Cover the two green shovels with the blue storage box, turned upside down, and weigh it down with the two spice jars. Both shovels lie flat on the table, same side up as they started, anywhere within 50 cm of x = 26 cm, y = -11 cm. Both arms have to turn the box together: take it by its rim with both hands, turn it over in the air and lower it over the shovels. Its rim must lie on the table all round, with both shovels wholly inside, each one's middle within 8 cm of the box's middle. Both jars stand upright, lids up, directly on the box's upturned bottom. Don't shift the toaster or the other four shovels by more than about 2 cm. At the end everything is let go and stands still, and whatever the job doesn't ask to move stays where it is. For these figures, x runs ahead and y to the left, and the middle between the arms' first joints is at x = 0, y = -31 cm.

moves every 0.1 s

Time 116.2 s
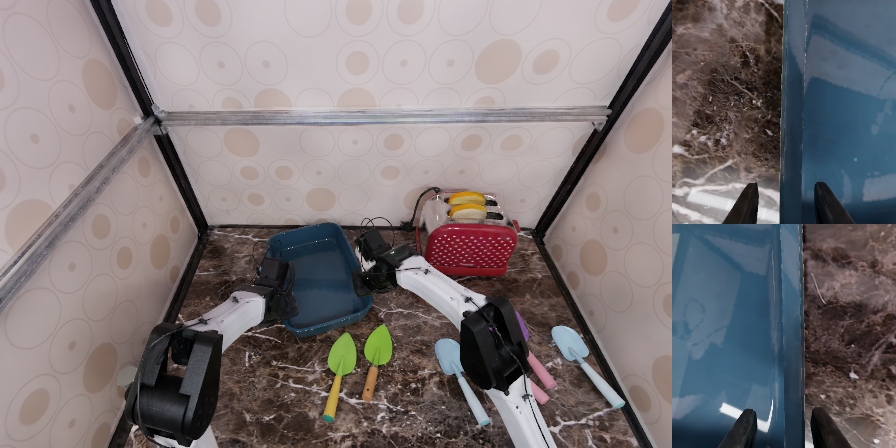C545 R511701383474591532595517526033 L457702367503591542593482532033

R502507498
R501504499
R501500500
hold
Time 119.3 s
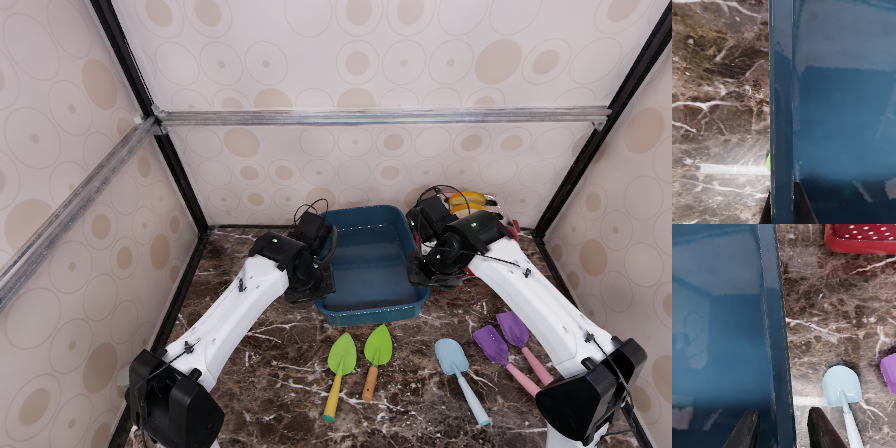C545 R541655358493594533599509495029 L484661356517594531597479510003

R507482498505498499500 L509476510510504496497
R507482498505498499500 L509476511510505496497
R507476496506498499500 L508478510510505496497
R505472495507498499500 L507482508508504497497
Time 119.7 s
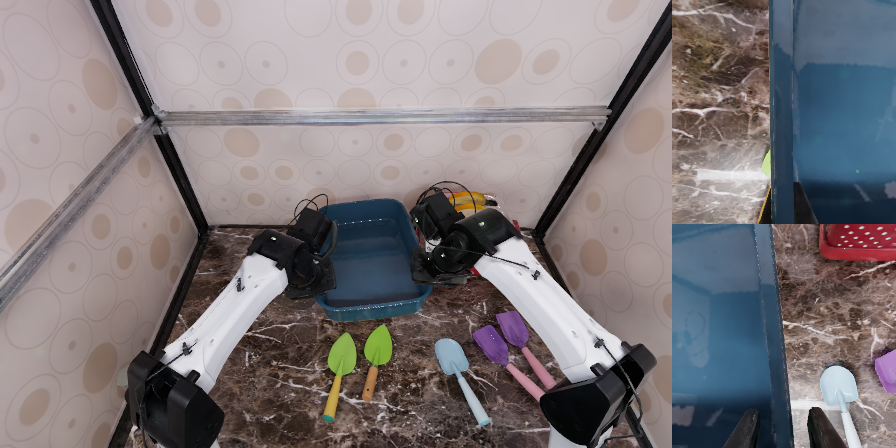C545 R542650358493593537599509494029 L485658358519592534597477508003

R504458493510498499500 L505487505506503498497
R502449490513497498500 L503489502504502498497
R506444494519490498508 L502490501503501498497
R513446499523484496508 L501491500
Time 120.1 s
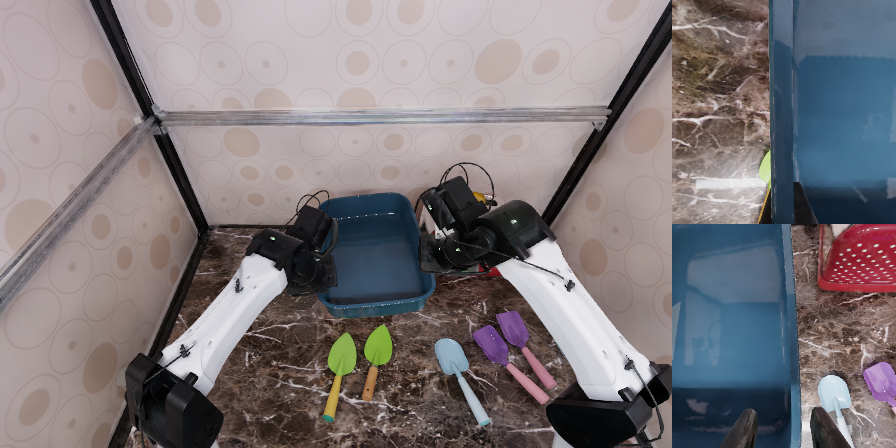C545 R543633356491586551599511500035 L486656359521590538597475505003

R519457507527478494516 L502490499500501498497
R517464518530474493512 L503491499
R513474526531471492516 L503492497
R505475530533468492510 L503496495496501499497
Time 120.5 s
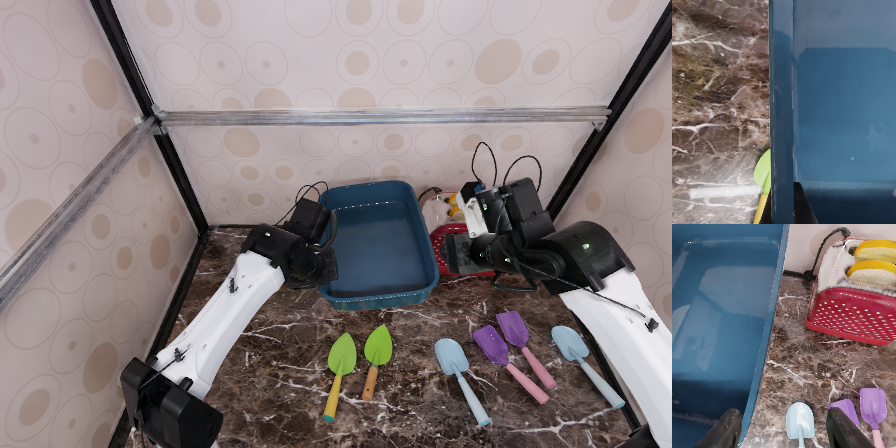C545 R553623355485571568598501521055 L487650360524588541596472503003

R500478528535466492515 L503500494494501500497
R498477525537466492510 L504502494493501500497
R497475521539466493515 L505504495492502500497
R495474519541465492510 L506507496491502501497
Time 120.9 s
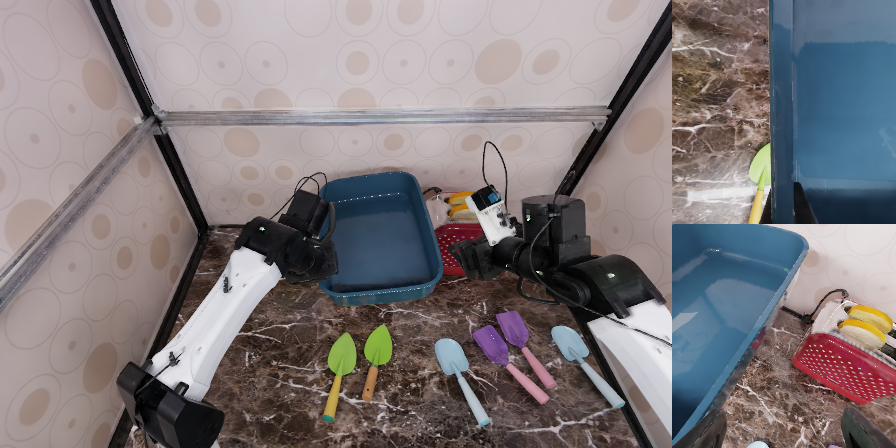C545 R559622359470553579588483544074 L488644359526587542595470502003

R494476514541466492515 L505510495491502501497
R493479510542466491510 L505510495491501501497
R492482505542466490507 L505510494491501501497
R491484501543467489500 L505508496491501501497
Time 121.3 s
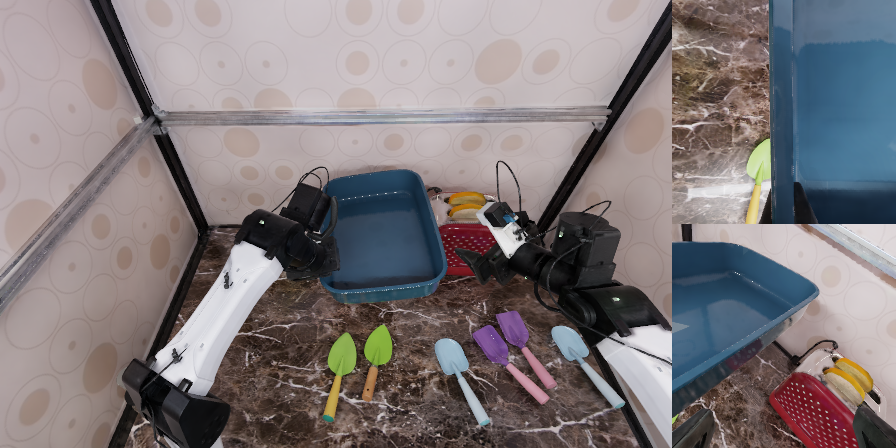C545 R562621362453531583573460556087 L490641359527587541595470501003

R489486495544468488500 L505509496491501501497
R488489490545468487500 L505511496491501501497
R487492485545469487500 L504513495491501501497
R487495482545470486500 L504513495491501501497
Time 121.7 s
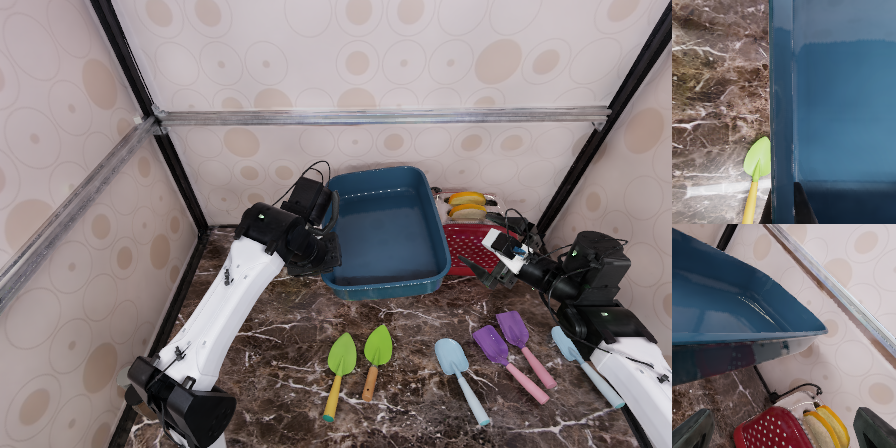C545 R562623361435511575552434554087 L490639359528587540595469500003

R485499478545472485500 L504514496491501501497
R484503476545473485500 L504514497492501501497
R483510475543474485500 L504516497492501501497
R483516475541475485500 L503517497492501501497
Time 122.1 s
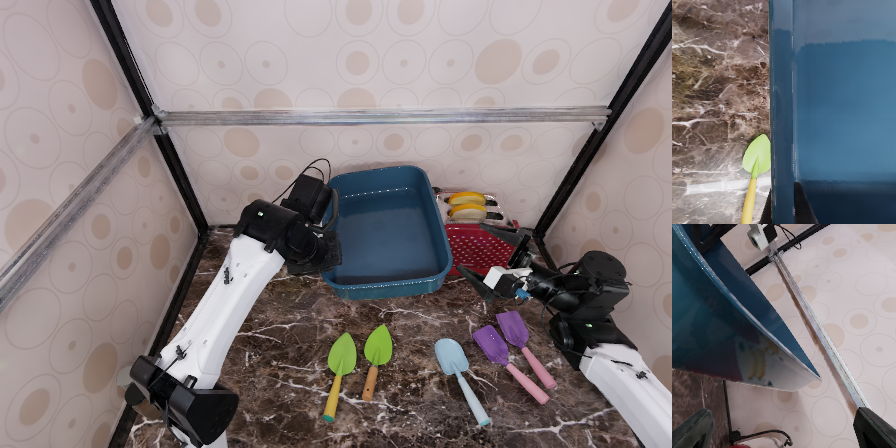C545 R558624355420495559531411535087 L491638358529587539595469500003

R483517475537478486500 L503517498492500501497
R484516475534480488500 L503517499493500501497
R487513479528485490500 L503517499493500501497
R489513483521488492500 L503517499493500501497
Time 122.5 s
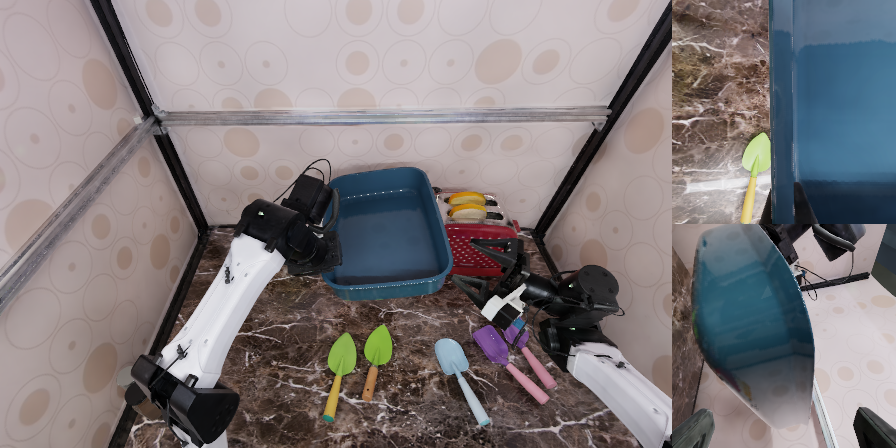C545 R554627349410490543517402511087 L491638358529588537595469500003

R493511489514492495500 L502516499494500501497
R495512494507494496500 L501511499495500501497
R496514497503496498500 L500505498
R497515499500497498500 L500503498
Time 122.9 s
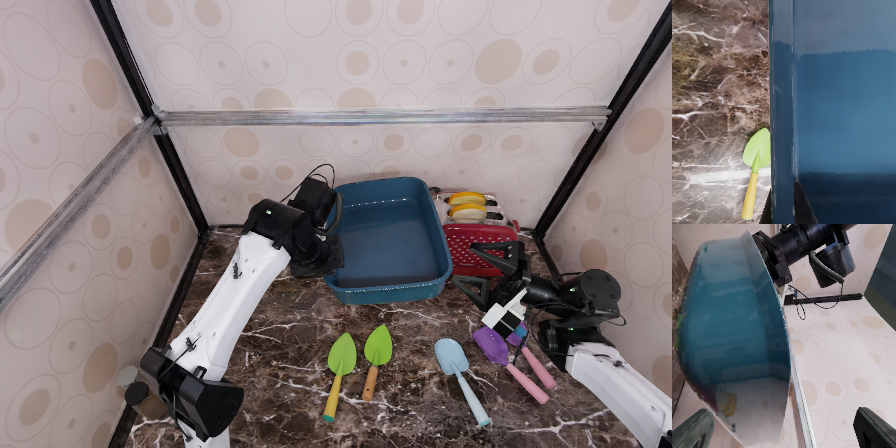C545 R554626347409488539513401502087 L492642358528590533595470501003

R497515500499497498500
R497516500499497498500
R497514500
R498509500
